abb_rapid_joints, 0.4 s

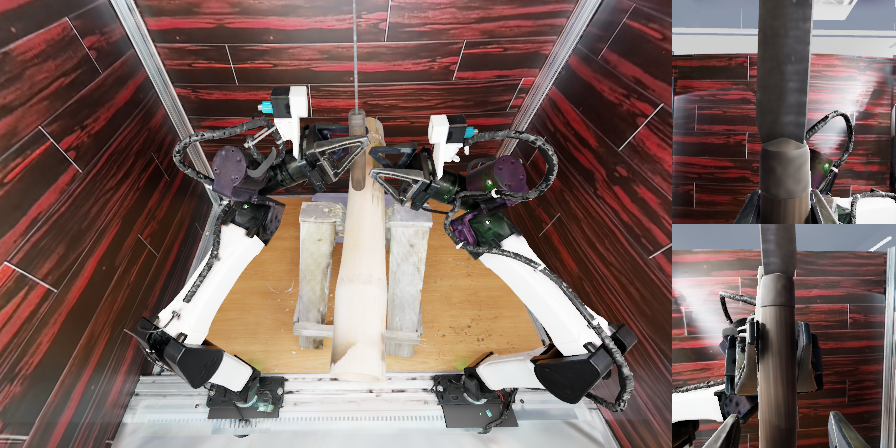R joints 29 80 90 23 -50 27, 246 -12 586, 9 94 34, 100 -9 -2, 49. L joints -30 86 101 30 51 -38, 246 20 636, 2 -90 43, -100 -1 2, 25. Camera -118 58 878, 63 0 -78, -1 -100 -1
T_ROB_R: MoveAbsJ [29.3,79.7,89.8,22.9,-49.6,27.1], vmax, fine, tool0;
T_ROB_R: g_MoveTo 49.4;
T_ROB_L: MoveAbsJ [-29.6,85.7,100.9,29.5,50.7,-38.5], vmax, fine, tool0;
T_ROB_L: g_MoveTo 24.9;

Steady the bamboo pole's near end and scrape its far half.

T_ROB_R: MoveAbsJ [27.5,69.5,89.3,2.9,-53.3,1.9], vmax, fine, tool0;
T_ROB_R: g_MoveTo 89.4;
T_ROB_L: MoveAbsJ [-29.5,85.5,101.0,29.8,50.7,-38.5], vmax, fine, tool0;
T_ROB_L: g_MoveTo 0.0;
